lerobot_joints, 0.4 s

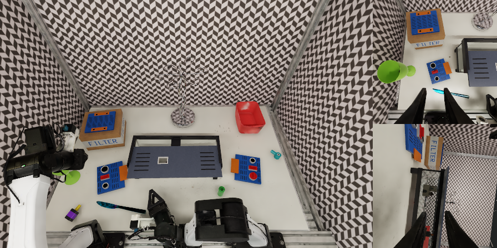R joints 90 120 41 72 64 -90, 155 97 107, 90 43 -7, 1 12 99, 35. L joints 17 57 70 -69 9 14, 237 348 265, 57 0 -82, 1 -100 0, 30. Camera -119 -37 889, 63 0 -78, 0 -100 -1
{"right_j1.pos": 89.7, "right_j2.pos": 120.4, "right_j3.pos": 40.9, "right_j4.pos": 72.4, "right_j5.pos": 63.8, "right_j6.pos": -89.6, "right_grip.pos": 37, "left_j1.pos": 16.8, "left_j2.pos": 57.0, "left_j3.pos": 70.2, "left_j4.pos": -68.7, "left_j5.pos": 9.4, "left_j6.pos": 13.8, "left_grip.pos": 31}

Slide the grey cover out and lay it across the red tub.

{"right_j1.pos": 87.3, "right_j2.pos": 121.2, "right_j3.pos": 41.7, "right_j4.pos": 82.2, "right_j5.pos": 66.9, "right_j6.pos": -91.2, "right_grip.pos": 38, "left_j1.pos": 16.8, "left_j2.pos": 57.0, "left_j3.pos": 70.2, "left_j4.pos": -68.7, "left_j5.pos": 9.4, "left_j6.pos": 13.8, "left_grip.pos": 31}
